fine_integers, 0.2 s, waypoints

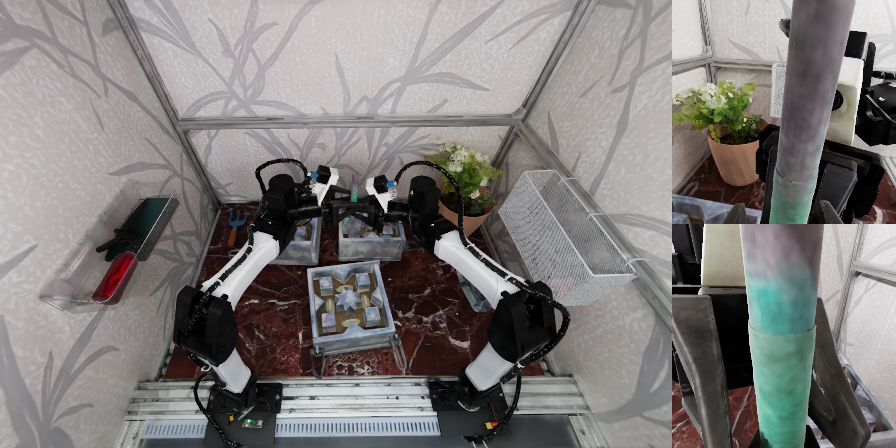R 384 7 357, 20 98 -6, 98 -20 5, 15. L 383 2 386, 18 -98 2, -98 -18 5, 39. Camera -109 45 896, 63 1 -78, -1 -100 -1
38373,674,35687,-13890,-11906,-13616,1482,38342,172,38614,13447,-10676,13130,3885

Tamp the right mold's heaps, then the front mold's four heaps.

39233,478,36666,-14207,-11498,-14311,0,37479,3839,37930,14235,-10515,13293,3908
